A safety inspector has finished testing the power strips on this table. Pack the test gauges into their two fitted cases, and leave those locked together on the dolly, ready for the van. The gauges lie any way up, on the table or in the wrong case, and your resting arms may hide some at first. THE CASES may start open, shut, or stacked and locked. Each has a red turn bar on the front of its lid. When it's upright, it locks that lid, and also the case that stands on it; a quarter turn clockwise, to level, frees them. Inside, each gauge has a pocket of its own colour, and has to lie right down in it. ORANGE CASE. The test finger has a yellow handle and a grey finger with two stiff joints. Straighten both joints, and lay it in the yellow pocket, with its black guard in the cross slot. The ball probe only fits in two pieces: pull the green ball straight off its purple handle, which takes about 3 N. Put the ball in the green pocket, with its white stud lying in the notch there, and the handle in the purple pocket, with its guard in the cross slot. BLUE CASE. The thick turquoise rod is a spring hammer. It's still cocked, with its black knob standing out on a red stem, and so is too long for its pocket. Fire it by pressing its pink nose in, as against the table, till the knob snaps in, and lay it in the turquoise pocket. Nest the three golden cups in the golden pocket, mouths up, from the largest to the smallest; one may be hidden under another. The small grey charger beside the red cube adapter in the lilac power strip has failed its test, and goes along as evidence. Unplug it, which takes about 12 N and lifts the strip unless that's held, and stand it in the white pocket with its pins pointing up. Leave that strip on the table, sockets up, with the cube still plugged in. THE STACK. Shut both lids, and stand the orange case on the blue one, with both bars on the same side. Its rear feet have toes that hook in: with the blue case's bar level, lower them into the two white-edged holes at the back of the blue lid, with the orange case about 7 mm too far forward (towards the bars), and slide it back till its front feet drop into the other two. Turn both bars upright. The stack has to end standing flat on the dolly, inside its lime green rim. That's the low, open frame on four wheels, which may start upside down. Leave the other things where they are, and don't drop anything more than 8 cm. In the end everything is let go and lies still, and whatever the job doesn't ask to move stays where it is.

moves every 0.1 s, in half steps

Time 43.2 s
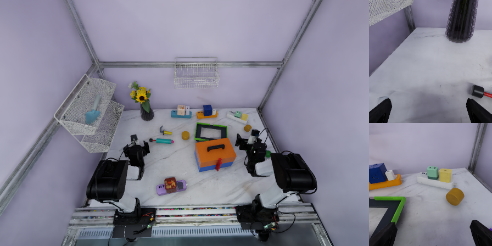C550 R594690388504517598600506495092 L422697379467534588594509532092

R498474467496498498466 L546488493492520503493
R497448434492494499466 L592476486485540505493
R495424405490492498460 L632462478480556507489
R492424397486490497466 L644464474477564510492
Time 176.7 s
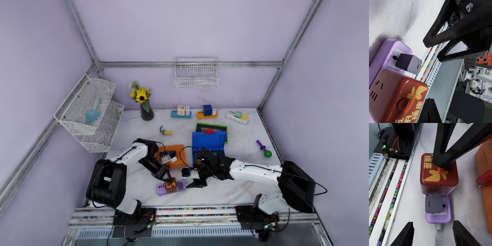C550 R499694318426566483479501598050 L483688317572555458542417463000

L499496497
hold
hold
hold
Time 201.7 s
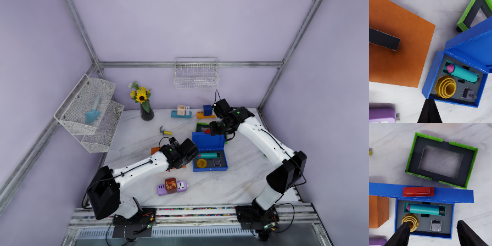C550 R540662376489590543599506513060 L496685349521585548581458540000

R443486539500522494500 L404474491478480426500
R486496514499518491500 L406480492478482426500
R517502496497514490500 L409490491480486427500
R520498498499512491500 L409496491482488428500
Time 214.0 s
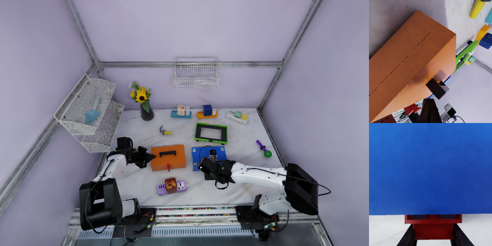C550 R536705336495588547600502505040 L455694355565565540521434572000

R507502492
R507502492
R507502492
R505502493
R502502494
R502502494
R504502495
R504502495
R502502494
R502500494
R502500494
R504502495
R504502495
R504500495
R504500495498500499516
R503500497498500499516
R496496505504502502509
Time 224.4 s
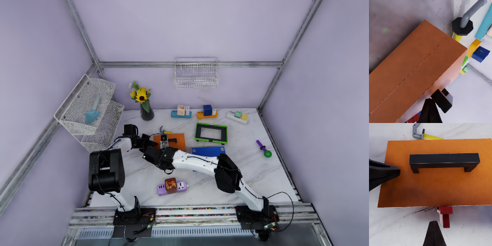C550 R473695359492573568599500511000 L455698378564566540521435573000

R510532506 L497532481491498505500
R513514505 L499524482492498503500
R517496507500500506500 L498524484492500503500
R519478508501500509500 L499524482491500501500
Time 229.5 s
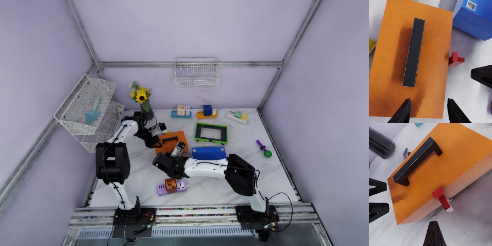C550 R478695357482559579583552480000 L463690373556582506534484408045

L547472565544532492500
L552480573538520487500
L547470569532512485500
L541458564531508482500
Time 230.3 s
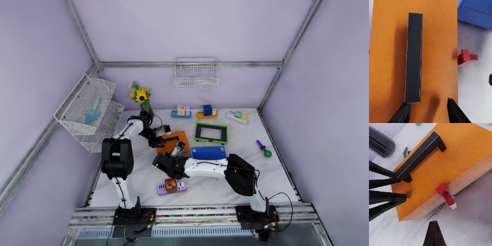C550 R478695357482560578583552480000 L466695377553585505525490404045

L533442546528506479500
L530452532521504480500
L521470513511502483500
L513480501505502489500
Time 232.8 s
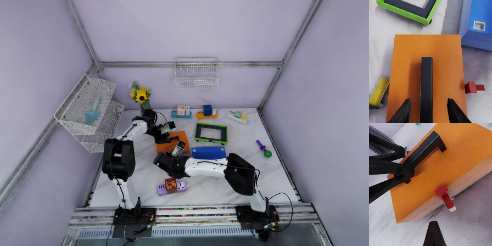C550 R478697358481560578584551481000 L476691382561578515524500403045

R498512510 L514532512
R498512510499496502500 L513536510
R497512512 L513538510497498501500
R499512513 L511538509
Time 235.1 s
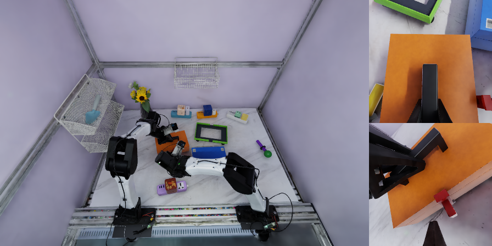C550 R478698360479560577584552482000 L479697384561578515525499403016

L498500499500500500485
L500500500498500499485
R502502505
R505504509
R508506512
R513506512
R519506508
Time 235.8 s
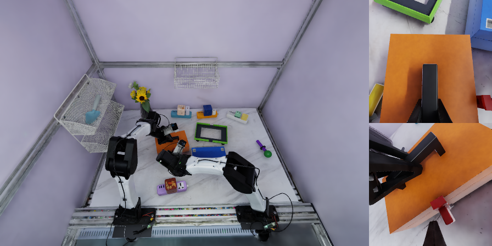C550 R480700362480560577584551482000 L479697384561578515525499403016

R523502507
R524492505
R527484509
R527476509
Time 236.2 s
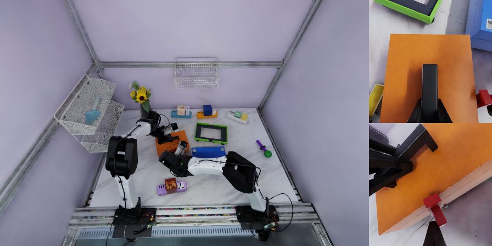C550 R481703362478561576584552483000 L479697384561578515525499403016

R530478510
R535480510503506499500
R535480510503506499500
R539484511503506497500
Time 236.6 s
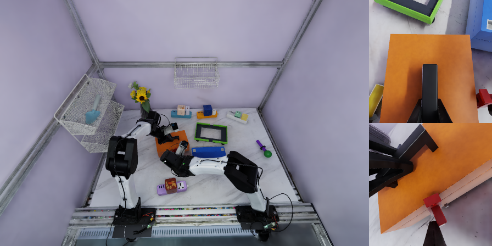C550 R481702362476560576583554484000 L479697385561578515525499403016

R540488512504506495500
R540492512502508494500
R540496512503508493500
R540496512501508492500
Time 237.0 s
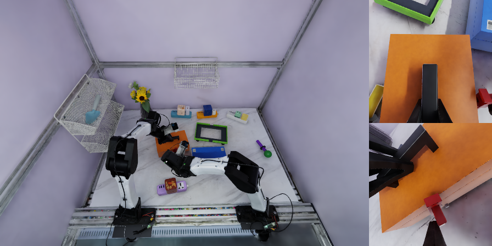C550 R482702362474559576582555485000 L479697385561578515525499403016

R540496512501508492500
R540496512501508492500
R540496512501508492500
R540494512501510492500
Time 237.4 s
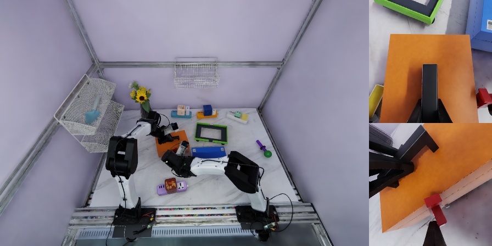C550 R482702362474559576582555485000 L479697385561578515525499403016

R540496512499510491500
R537494511501510492500
R533496509501508492500
R521504502501506492500
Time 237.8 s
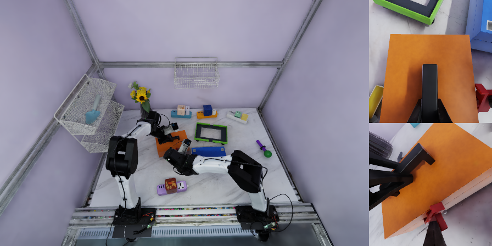C550 R485700364476559577582555483000 L480697385561578515525499403016

R512512496501502492500
R507512494500500494500
R494510493
R482508491497494503500
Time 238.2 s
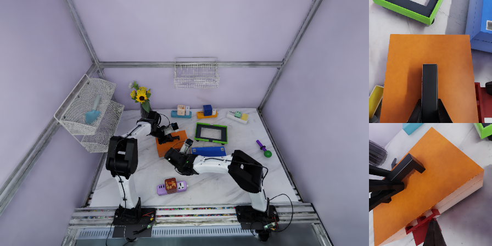C550 R489700365482558579584552481000 L480697385561578515525499403016

R480506490496494505500
R482506491497494503500
R482508491497494503500
R484508491497494503500
R488508493495496502500
R488508493495496502500
R489508495
R491506496
R491506496
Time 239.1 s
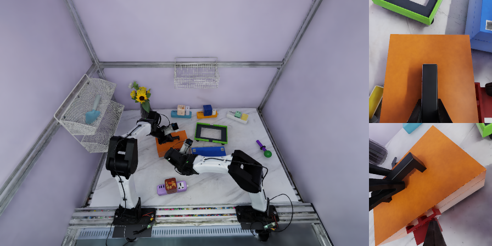C550 R488700365481559579583552481000 L480697384561578515524499403016

R493506495
R497506497
R499506497
R499506497
R499506497
R499506497
R499506497
R499506497
R502506496
R502506496
R502506496
R511486472503496499514
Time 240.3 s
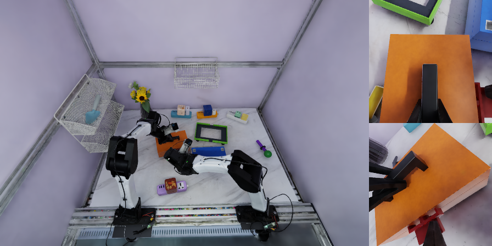C550 R487700365480559579583553481001 L480697384561578515524499403016

R521466448505494498505
R550448436524478495507
R577430438541466489500
R582374473566458503513 L499500497
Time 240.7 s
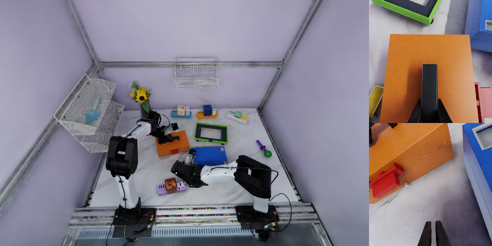C550 R499709349476564573592538497010 L480697384561578515524499403016

R559322498582452521508 L497500497502496501490
R546304504590448528513 L490500483502488501490
R556314501592448524509 L484500470500482500490
R565320499593450521514 L478500463499476502490
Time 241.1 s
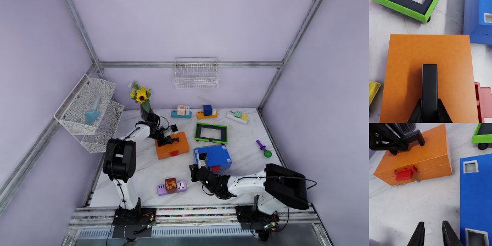C550 R511699343448544573585535539026 L479697380561578516528499404016

R572318497593452521509 L474500468501470503490
R543332507576470525505 L473500472502468501490
R516356515559486526500 L471500475502466501490
R493382517541496526500 L470500477502466501490
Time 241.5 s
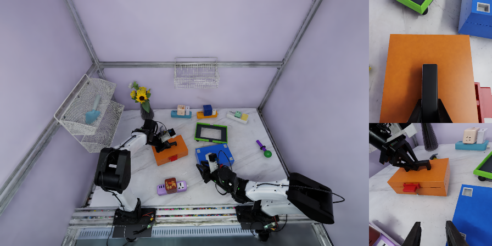C550 R517688341433526569574524563033 L476697372559578523539498408016

R499402519531504524500 L470500479504464502490
R506410522525510523500 L478500491503472503490
R510414523523512524500 L483500504503480503490
R511418522521512524500 L489500517503486503490
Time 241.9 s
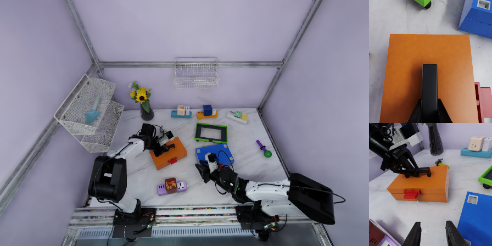C550 R516684341430521569572522566033 L473697368556578528547497412016

R509428521517512522500 L491502518503490503490
R507450516511510515500 L490502515503490503490
R504472512506506511500 L490502515503490503490
R501482507504504506500 L492502514503492503490
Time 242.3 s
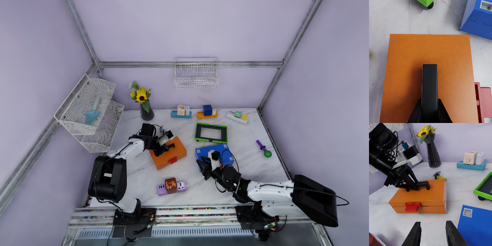C550 R518678343432511573573523564033 L473696369556578529549497413016

R498490504 L493502512504494502490
R496496500 L494502509
R494500498 L495502507
R497504497 L496502505
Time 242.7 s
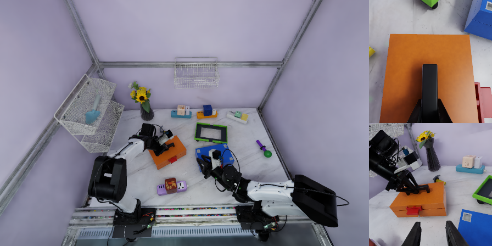C550 R518676344433509574573524564033 L473697370555578531552498414016

R497506497 L497502503
R499508497
R498508499
R500508500
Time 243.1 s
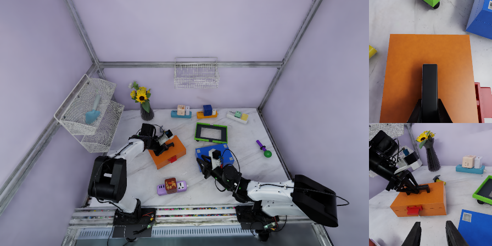C550 R518676344433509574573524564033 L472697370554578531552498415016

R500506500
R499506497
R499506497
R501504498
R500504500
hold
L503500499500502500529
R499504497 L503500499500502500529
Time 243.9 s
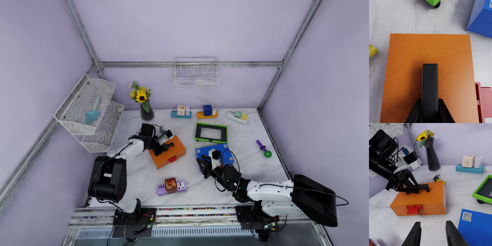C550 R518676344433510574573524564033 L472697370553578532552499415032

L503490499500502500524
L507478499
L507444503502504501500
L508410512504506502500
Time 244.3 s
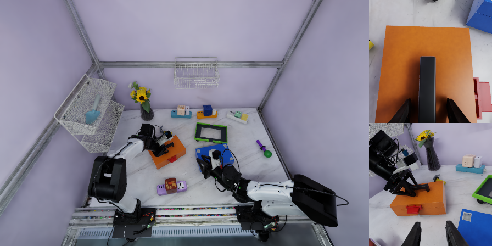C550 R518676344433510574573524564033 L471696369552581529552497415043

L508404544507518516500
L509418564508530529500
L505460578503542546500
L501498576495548561500
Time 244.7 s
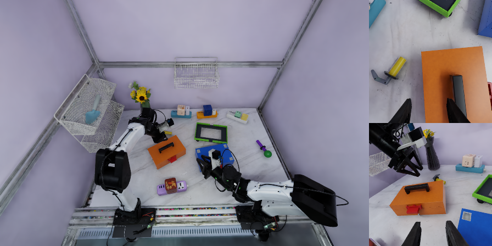C550 R518677344433510574574524564033 L470684384543586529542510410043

L500512574492554568500
L498510575494556569500
L492526568496550563500
L491548559494546558500
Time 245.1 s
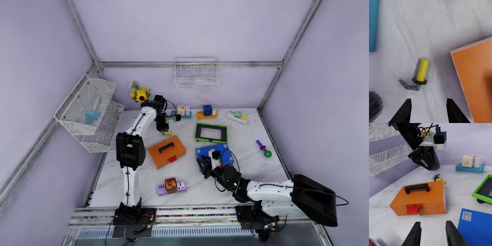C550 R518677344433510574574524564033 L470687401520596522515520403043

L491582548491538548500
L497604550492532540500
L502576527494522526500
L507534514499514513500
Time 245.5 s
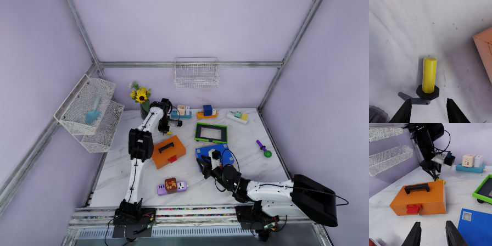C550 R518677344433510574573524564033 L467704408503599514498514401043

L515492506505510504500
L521476506507506499500
L524476505508506497500
L524476505506504496500
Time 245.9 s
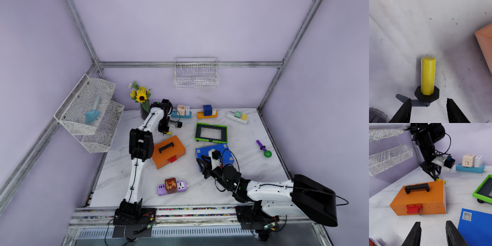C550 R518677344433510574573524564033 L466705408501599514496514401043

L522478505506504496500
L517478505506502496500
L509488499
L503492499
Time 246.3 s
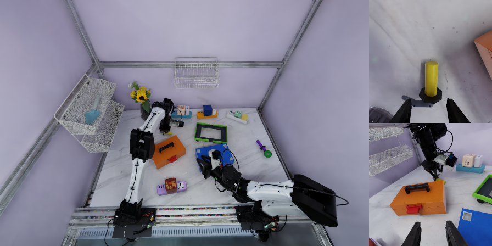C550 R518677344433510574573524564033 L469703408502599516494516402043

L500492500
L500492500
L500492500
L500492500
L500494500
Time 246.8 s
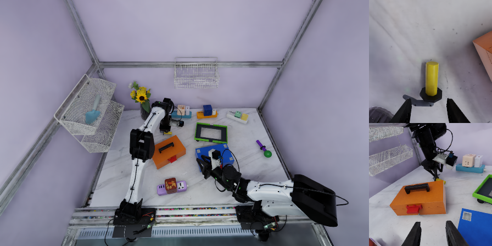C550 R518677344433510574573524564033 L469702408503599517494517402043

hold
hold
L499504497
L499504497
L499504497
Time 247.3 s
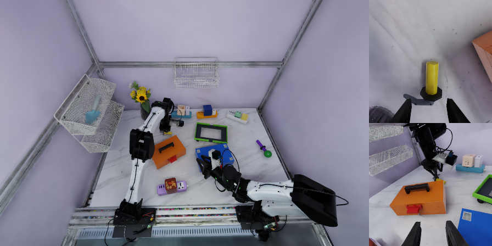C550 R518677344433510574573524564033 L469702408503598517494517402043

L499504497
hold
hold
hold
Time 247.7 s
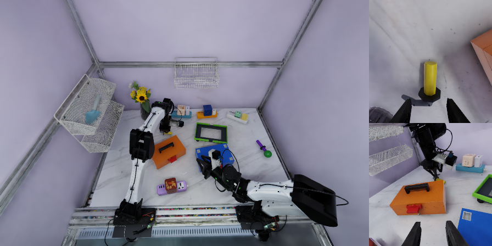C550 R518677344433510574573524564033 L469702408503599516494516402043

hold
hold
L503522503
L502540505499502497500
L503550508
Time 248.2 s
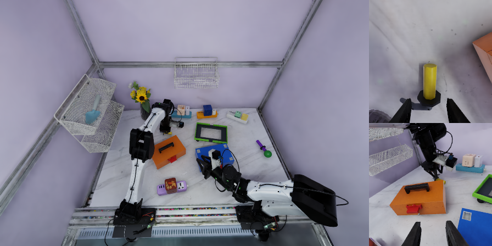C550 R518677344433510574573523564033 L469705408503599516494516402043

L504544510
L505540513
L504542512
L503542510
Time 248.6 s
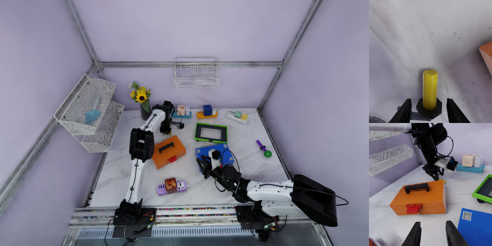C550 R518677344433510574573523564033 L470708409504598518494518402043

L501544507
L500548504
L501552503494502500500
L500556500494502500500
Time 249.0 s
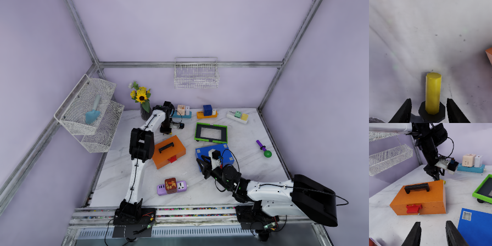C550 R518677344433510574573523564033 L470709410505598519494520402043

L500552500493502501500
L499550497491502501500
L498544499493502501500
L498544499493502501500
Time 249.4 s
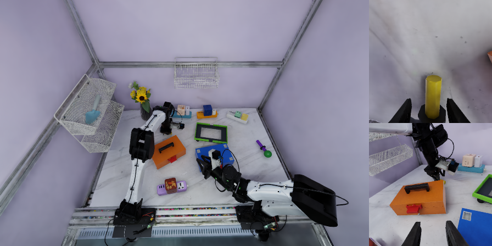C550 R518677344433510574573523564033 L471710410506598520494520402043

L496544498493502501500
L497544497490502503500
L496542494490500503500
L495532496493500501500
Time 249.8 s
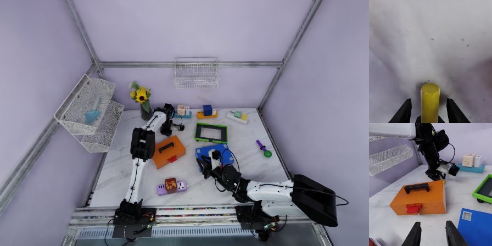C550 R518677344433510574573523564033 L471715410505599516493517402043

L497508501
L498494504
L498494504
L498494504
L498494504
L498494504
L498494504
L498494504
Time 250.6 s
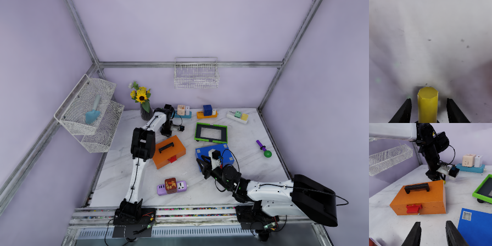C550 R518677344433510574573523564033 L471716409505599516493516401043

L498494504
L498494504
L498494504
L498494504
L501496503
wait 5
